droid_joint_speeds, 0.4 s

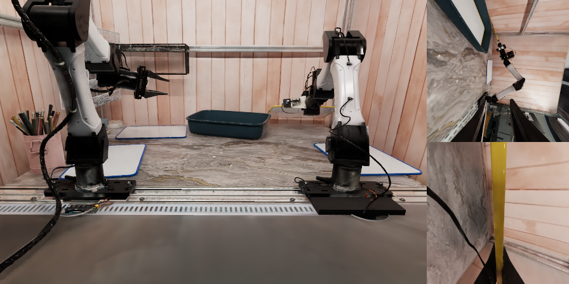R joints -11 126 82 19 -10 -94, 604 -393 108, 91 1 -42, 42 -2 91, 6. L joints 6 74 46 -13 72 -51, 301 172 230, 32 -92 -21, 9 -19 98, 39. Camera -591 5 314, 96 1 -29, 1 -100 0

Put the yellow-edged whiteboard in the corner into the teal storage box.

[0.01, 0.00, 0.00, 0.01, 0.01, 0.00, 1.00, 0.00, 0.00, 0.00, 0.00, 0.00, 0.00, 0.58]
